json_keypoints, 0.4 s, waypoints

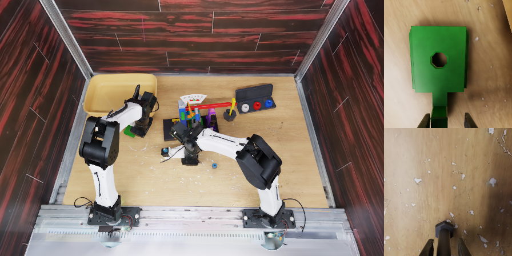R 230 22 38, 0 19 -98, 100 2 1, 24. L 375 243 28, 11 23 -97, 93 -36 2, 33. Camera -137 -15 981, 49 2 -87, 2 -100 -1
{"right": {"points": [230.2, -0.4, 155.6, 208.6, 21.7, 37.6, 252.3, 22.6, 37.9]}, "left": {"points": [361.9, 214.8, 143.8, 400.0, 233.0, 28.4, 350.4, 252.2, 27.3]}}

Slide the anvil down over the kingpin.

{"right": {"points": [230.3, -0.9, 154.7, 207.7, 21.0, 36.8, 251.9, 21.7, 36.8]}, "left": {"points": [357.8, 215.5, 136.7, 393.8, 233.5, 20.6, 344.6, 253.7, 20.6]}}
